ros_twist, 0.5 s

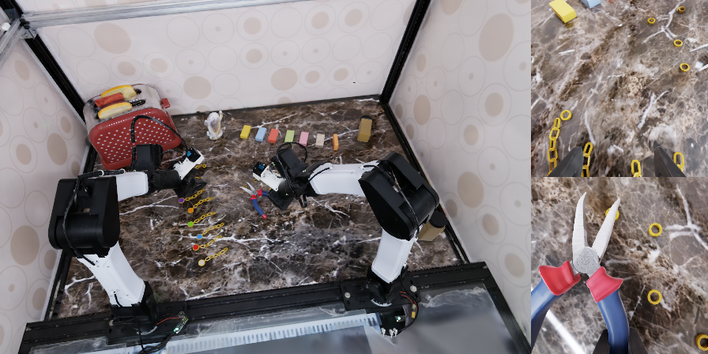R 314 -58 32, 33 38 -86, 76 -64 1, 13. L 399 173 56, 42 -65 -64, -87 -49 -7, 55. Camera -178 -2 859, 57 -4 -82, -11 -99 -2

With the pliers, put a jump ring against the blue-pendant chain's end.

right_twist: {linear: {x: 0.000, y: 0.000, z: -0.001}, angular: {x: 0.00, y: 0.00, z: 0.00}}
right_gripper: {position: 0.000}
left_twist: {linear: {x: -0.141, y: -0.039, z: -0.011}, angular: {x: 0.02, y: -0.03, z: -0.24}}
left_gripper: {position: 0.056}
